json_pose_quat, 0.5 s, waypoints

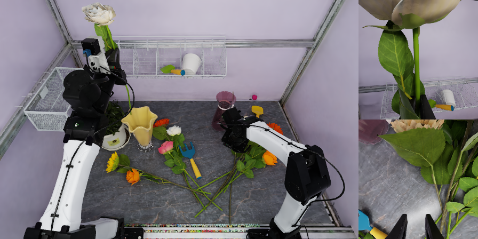R 360 -172 97, 27 -3 -96, -53 -84 -12, 26. L 384 254 568, 95 -15 27, -15 -99 -1, 4. Camera -139 64 889, 64 0 -77, 0 -100 0
{"right": {"position": [0.360, -0.172, 0.097], "rotation": [0.023, -0.950, 0.282, -0.133], "gripper": 0.026}, "left": {"position": [0.384, 0.254, 0.568], "rotation": [0.059, 0.602, -0.049, 0.795], "gripper": 0.004}}

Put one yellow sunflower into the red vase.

{"right": {"position": [0.354, -0.213, 0.105], "rotation": [0.009, -0.951, 0.308, -0.041]}, "left": {"position": [0.399, 0.247, 0.564], "rotation": [0.052, 0.597, -0.048, 0.799], "gripper": 0.000}}
